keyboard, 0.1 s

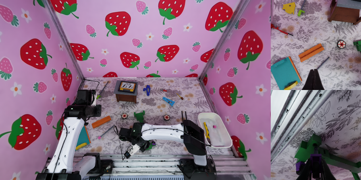R 35 821 238, 13 98 12, -67 0 75, 17. L -244 663 385, 0 86 50, 100 0 0, 0. Camera 885, -1 77 64, 100 1 0

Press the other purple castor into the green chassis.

R> x17
